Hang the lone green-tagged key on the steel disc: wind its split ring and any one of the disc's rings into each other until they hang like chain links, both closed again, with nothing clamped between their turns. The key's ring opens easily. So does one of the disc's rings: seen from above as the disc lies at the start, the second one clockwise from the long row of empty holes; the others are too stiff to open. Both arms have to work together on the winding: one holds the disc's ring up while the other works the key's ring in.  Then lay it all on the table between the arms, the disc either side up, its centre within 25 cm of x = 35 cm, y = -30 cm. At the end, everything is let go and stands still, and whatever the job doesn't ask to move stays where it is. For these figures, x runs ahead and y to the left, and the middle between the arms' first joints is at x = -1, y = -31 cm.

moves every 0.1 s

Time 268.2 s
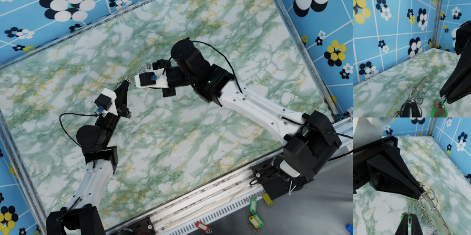C587 R470663282409541491484485598003 L461664284542502591591499458002

R493484500505496506498
R493484500504496506498
R494484500504496506498
R494484500504496506498
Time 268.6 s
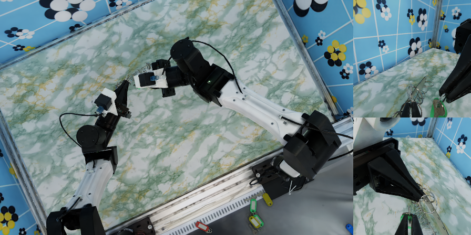C587 R470662282409540490483484597003 L461664284542502591591499458002

R495486500503496505498
R496492500502498503498
R498498500
R500502501
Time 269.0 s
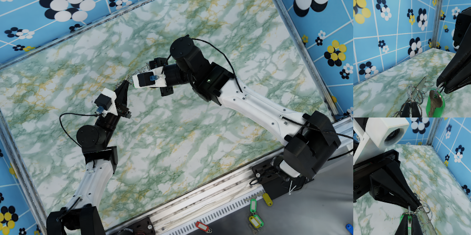C587 R468659282407536489481480596003 L461664284542502591591499458002

R501503500
R501502500
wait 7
R498502502499499502498
R495502504499499504498
R494502504499499505498
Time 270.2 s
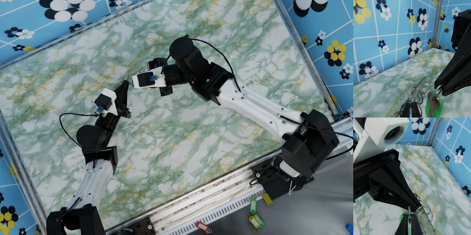C587 R468660282407535488480480596003 L461664284542502591591499458002

R493502505498499507498
R493499505498498509498
R495499504498498508498
R496501503498499505498
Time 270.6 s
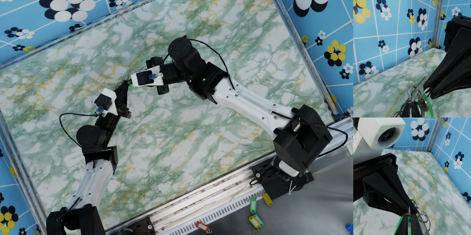C587 R465660283405529486480479596003 L461664284542502591591499458002

R497501503498500503498
R499501503
R500502502
R500501502
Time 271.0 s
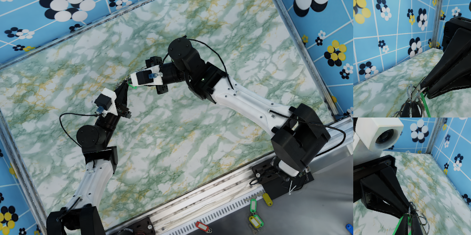C587 R464660283405527486480479596003 L461664284542502591591499458002

R500501502
R501502501
R501502501
R501502501
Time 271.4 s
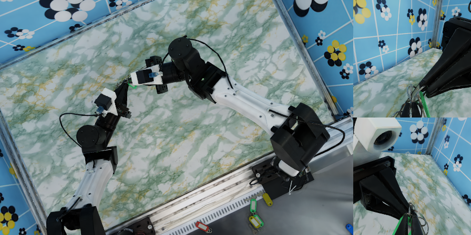C587 R464659284405526486480480596003 L461664284542502591591499458002

R501502501
R501503500
R501503500
R501502499
R501502499
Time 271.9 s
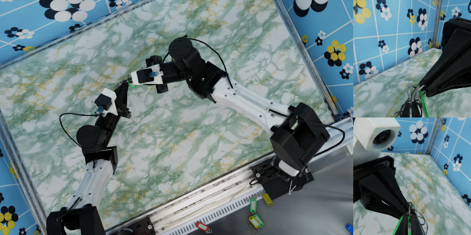C587 R464660284405526486481480596003 L461664284542502591591499458002

hold
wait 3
R501499502
R501499504
R500499504
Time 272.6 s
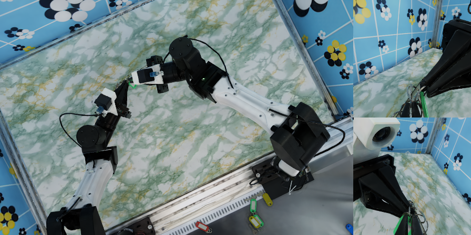C587 R465660284405526486481480596003 L461664284542502591591499458002

R498499504
R496499503
R495498503
R495495503
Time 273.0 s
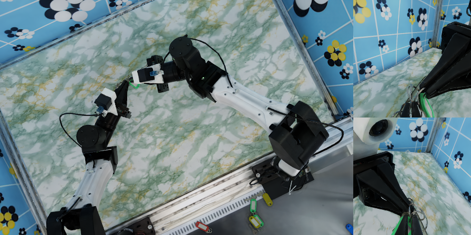C587 R465661285405527486481481596003 L461664284542503591591498458002

R496494503
R496494502
R496494502
R496494502
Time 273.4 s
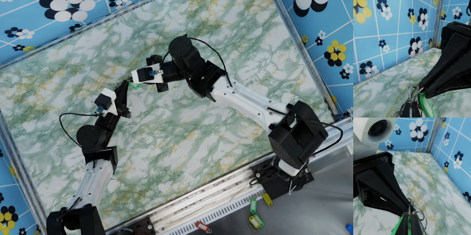C587 R464661285405527486481481596003 L461664284541503591591498459002

R497494502
R498494502
R499496501
R499497501
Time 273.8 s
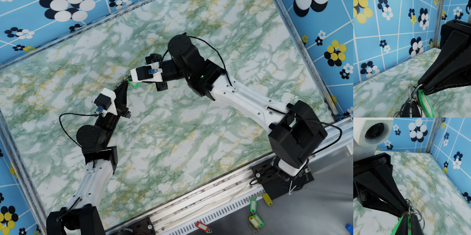C587 R464660285405527486481481596003 L460664284541502591591499459002

R499497501
R499497501
R500498501
R500498501
R500498501
R499498500
hold
R500498501
R500498501
R499497501
R498496500
R498495501
R497494501
R497495501
R498495501 L502502499
R498496500 L502502499
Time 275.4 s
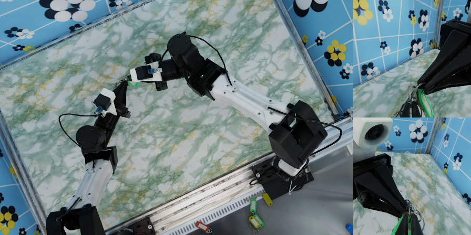C587 R464659286405527486480481596003 L460664284541502591591499459002

R498497500 L502502499
L502502500
L502502500
L502502500
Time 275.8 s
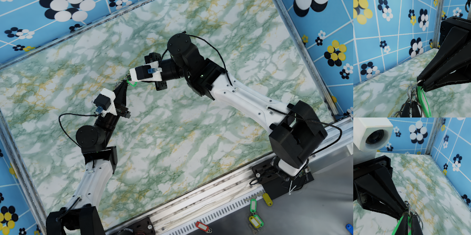C587 R464659285405526485480481596003 L460664284541502591591499459002

L501501500
hold
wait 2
R498500500
R497501499
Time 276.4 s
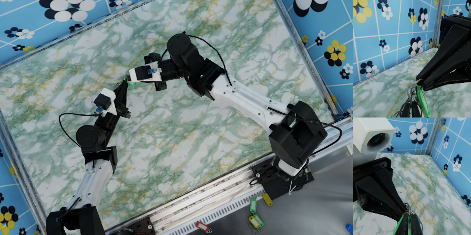C587 R463659285405526485480480596003 L460665284541503591591498459002

R496502499
R496503501
R497504502
R499505504
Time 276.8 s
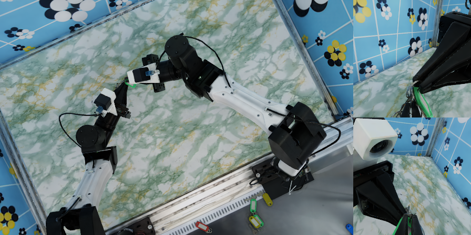C587 R462658284405526485479479596003 L460665284542503591591498458002

R500506504
R500506504
R500506504
R500506504
R500506504
R501506503
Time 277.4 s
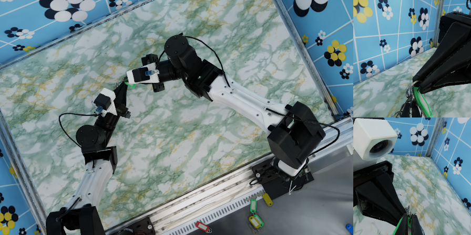C587 R462658284404525485479479596003 L460665284541503591591498459002

R501505503
R501505502 L502499499
R501505501 L502499499
R501505501
R501505500 L502499499
R501505500 L502499499
R500504500 L501499499
R501504501 L502499499
R501504501 L502499499
R501504501
R500504500
R500504500
R500504500 L501498500
R501503501 L501498500
R501503501 L501498500
R501503500 L501498500
R501503500 L501498500
R501503500 L501498500
R501503500 L501498500
R501503500 L501498500
R500502500 L501498500
R501502500 L501498500
R500502500 L501498500
L501497500
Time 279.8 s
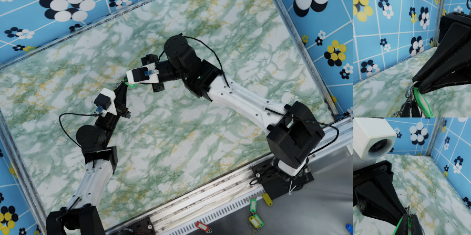C587 R462659284405526485480480596003 L460665284540503591591498460002

L501497500
L501497500
L501497500
L501498500
L501497500
R503501499 L501498500
R506501498 L501498500
R509501497 L501498500
R511499498 L501496500
R512496499 L500494500
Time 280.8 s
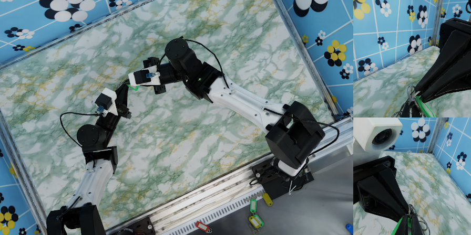C587 R463662283405527485479481596003 L461666284542504591591497458002

R509491502 L498494501
R507492503 L497494501
R505492503 L496494501
R504492504 L496494501
R504492504 L496494501
R504492504 L496494501
R504491504 L496494501
R504492504 L496494501
R504492504 L496495501
R504492504 L496495501
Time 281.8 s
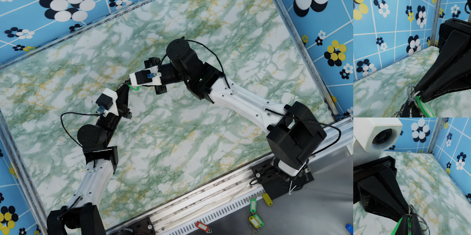C587 R463662283405527485479481596003 L462666284543504590590498457002

R503493503 L496495501
R503494503 L496496501
R502495503 L495498501
R502496503 L496499501
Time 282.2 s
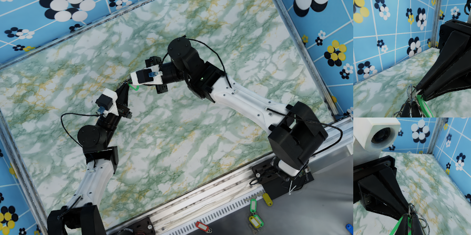C587 R464661284405527485480482596003 L461665284542502591591499458002

R500496502 L496499501
R497495498
R493491487501495503498 L498509501496500499499
R492491487501495503498 L500513501495501499499
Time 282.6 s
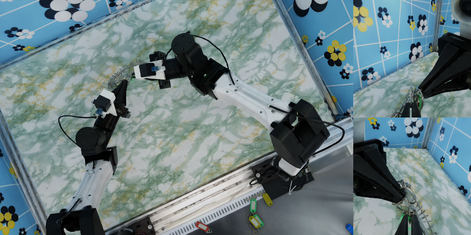C587 R466662288405529490484482597003 L461661284541498591591501459002

R493491487501495503498 L500515501494500499499
R494491488501495503498 L500514501494500499499
R496492491501496503498 L500514501495500499499
R498493495501497503498 L500513501495500499499
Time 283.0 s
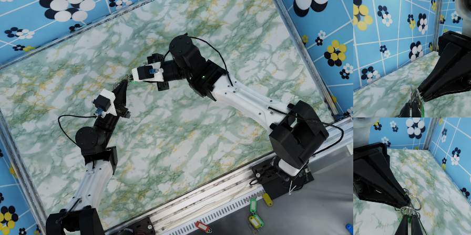C587 R465662286405529489483482597003 L461662284541499591591501459002

R498493496501497503498 L500512501496500499499
R498493496501497503498 L500511501496500499499
R498493496501497503498 L500511500496500499499
R498494496501497502498 L500511500496500499499
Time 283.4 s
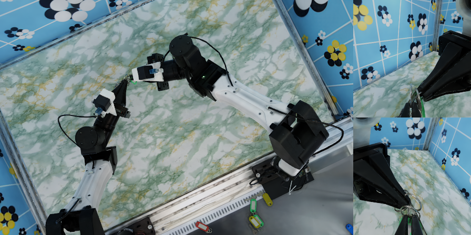C587 R465662286405529489483481597003 L461661284541499591591501459002

R498494496501497502498 L500511500496500499499
R498494496500497502498 L500511500496500499499
R499496497 L500510500497500500499
R499497498 L499509500
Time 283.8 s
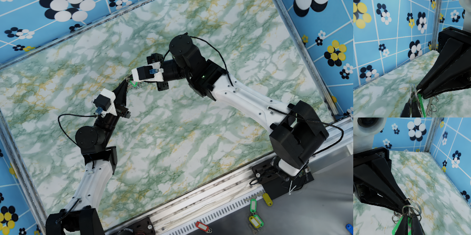C587 R465661286405527487482481596003 L461662284542500591591500458002

R499498498 L499508501
R499498498 L499508501
L499507501
L499506500
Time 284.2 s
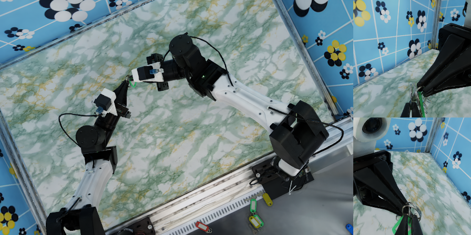C587 R465661286405527486481481596003 L461663284542501591591499458002

L499504500
L499504500
L499504500
L499503500
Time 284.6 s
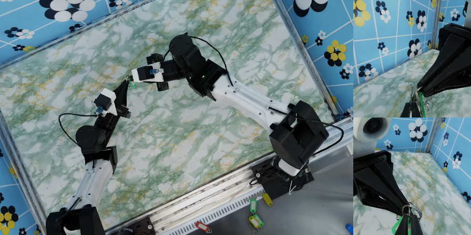C587 R465661285405527486481481596003 L461663284542501591591499458002

L499503500
L499503500
L499503500
L500503500
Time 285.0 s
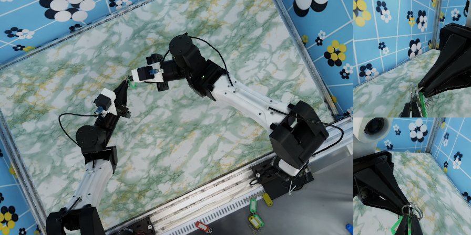C587 R465661285405527486481481596003 L461663284542501591591499458002

L499503500
L500503500
L500503500
L500503500
L500503500
L500503500
L500503500
L500503500
L500502500
L500502499
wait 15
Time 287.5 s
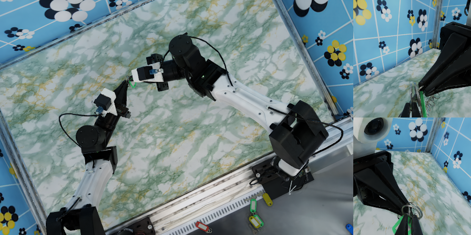C587 R465661285405527486481481596003 L461664284542502591591499458002

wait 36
R500500500
R500501500
R501502500
R501503500
R502505500
R502506499
R502506499
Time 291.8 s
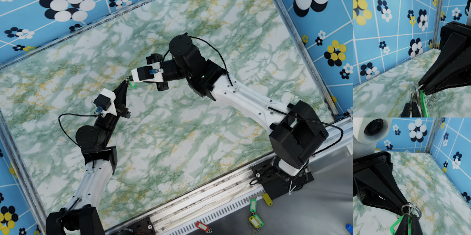C587 R465660286405527486481481596003 L460664284541502591591499459002

R502506499
R503507499
R502507499
R502507499
R502507499
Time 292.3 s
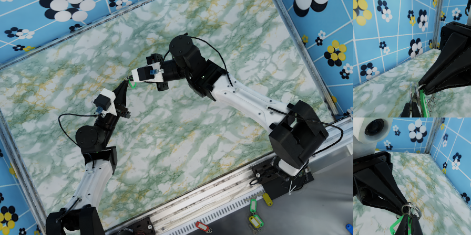C587 R465660286404526487481480596003 L460664284541502591591499459002

R502507499
R502506499
R502506499
R502506499
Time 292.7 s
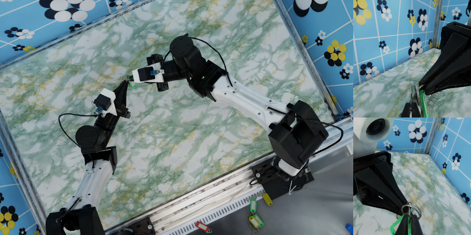C587 R465661285404526487481480596003 L460664284542502591591499458002

R502505499
R502504499
R501504499
R501504499
R501503499
R501503499
R501503499
R501503500
R501503499
R501503499
R501503500
R501503500
R501503500 L500498501
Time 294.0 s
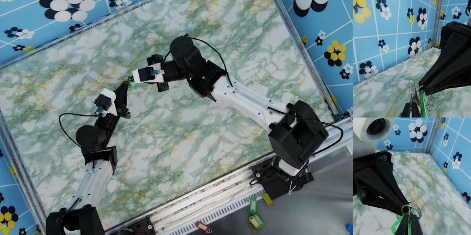C587 R465661285405526486481480596003 L461664284542503591591499458002

R501502500 L500498501
R501502500 L500498501
R501502500 L499498501
R500502500 L499498501
R500502500 L499498501
L499498501
L499498501
L499498501
L499498501
L499498501
L499498501
L499498501
L499498501
L499498501
L499498501
L499498501
L499498501
L499498501
L499498501
L499498501
L499498501
L500498500
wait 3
R502500500
R504500500
R506499500
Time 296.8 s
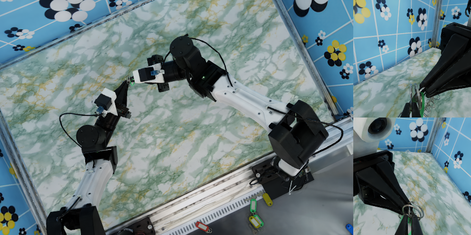C587 R465662285405527486480481596003 L461665284542503591591499458002

R508498500
R509496500 L500498500
R510494501 L499497500
R509492502 L499497500
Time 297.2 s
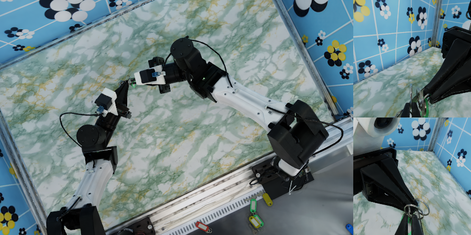C587 R466664284405527484479483596003 L461665284542503591591498458002

R508490503 L499496500
R508489504502502501498 L499497500
R507489504502502501498 L499496500
R507490505502502501498 L499497500
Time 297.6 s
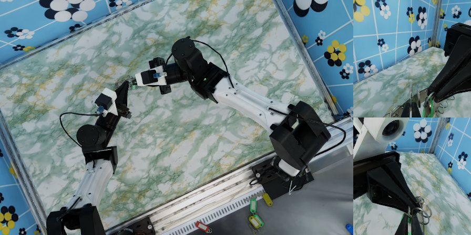C587 R467661283405526483478481596003 L461665284542503591591498458002

R506495507501503500498 L499496500
R505504508500504498498 L499497500
R503509506499503497498 L499497500
R503508507499503497498 L499497500
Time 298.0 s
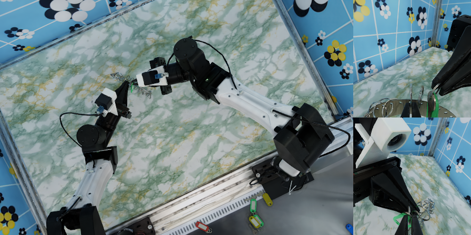C587 R467659282405525484478480595003 L461665284542503591591498458002

R502506507499503498498 L499497500
R501506505499503498498 L499497500
R500505502 L499497500
R500505500 L499497500
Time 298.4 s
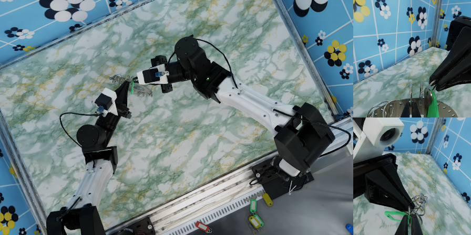C587 R468660284404526486481480596003 L461665284542503591591498458002

R500504499 L499497500
R500503499 L500497500
L500498500
hold
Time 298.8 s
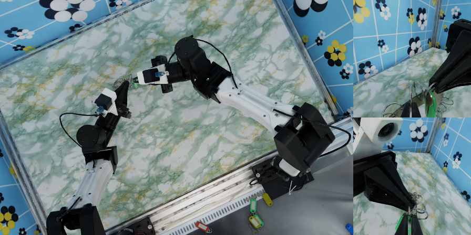C587 R468661284404526487481480596003 L461665284542503591591499458002

hold
hold
hold
hold
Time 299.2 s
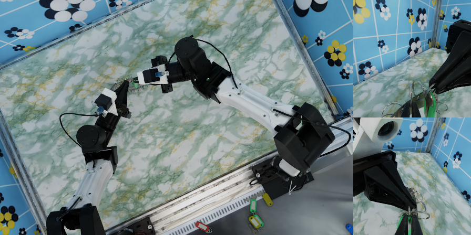C587 R468661284405527487481480596003 L461664284542502591591499458002

hold
hold
hold
hold
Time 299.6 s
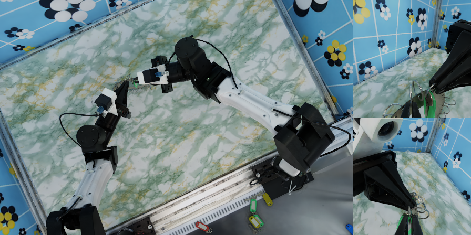C587 R468661284405527487481480596003 L461664284542502591591499458002

hold
hold
hold
hold
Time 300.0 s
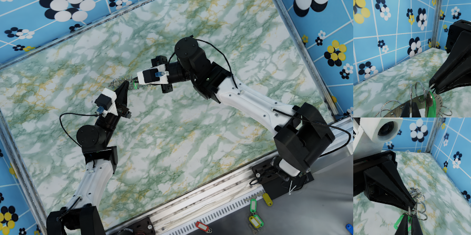C587 R468661284405527487481480596003 L461664284542502591591499458002

hold
hold
hold
hold
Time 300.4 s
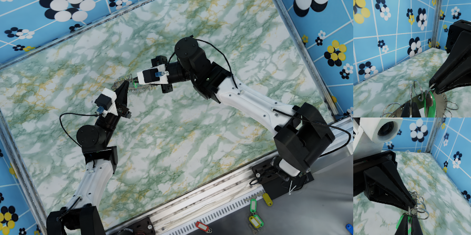C587 R468661284405527487481480596003 L461664284542502591591499458002

hold
hold
hold
hold
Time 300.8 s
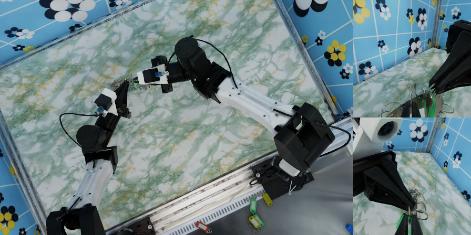C587 R468661284405527487481480596003 L461664284542502591591499458002

hold
hold
hold
hold
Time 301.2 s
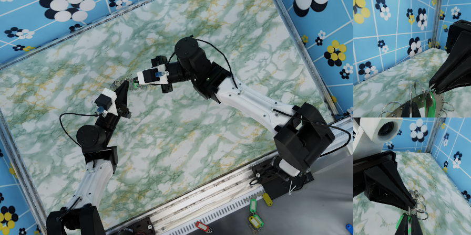C587 R468661284405526486481480596003 L461664284542502591591499458002

hold
hold
hold
hold
